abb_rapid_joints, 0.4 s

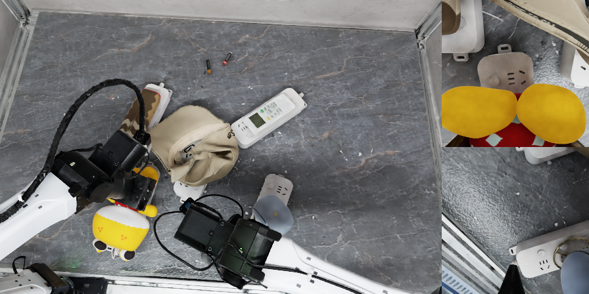R joints 67 85 63 -61 5 14, 121 -55 110, 14 9 -99, 79 -61 6, 0. L joints -33 82 52 -49 -3 -15, 233 160 76, 19 -7 -98, -31 -95 1, 71. Camera 60 -44 841, 34 2 -94, 6 -100 0
T_ROB_R: MoveAbsJ [67.2,84.7,63.2,-60.9,5.4,14.5], vmax, fine, tool0;
T_ROB_R: g_MoveTo 0.0;
T_ROB_L: MoveAbsJ [-33.3,81.5,52.4,-49.3,-3.1,-14.8], vmax, fine, tool0;
T_ROB_L: g_MoveTo 71.3;

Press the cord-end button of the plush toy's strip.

T_ROB_R: MoveAbsJ [67.2,84.6,63.7,-61.5,5.3,14.4], vmax, fine, tool0;
T_ROB_L: MoveAbsJ [-33.3,82.3,51.9,-48.0,-3.7,-15.4], vmax, fine, tool0;
T_ROB_L: g_MoveTo 60.5;
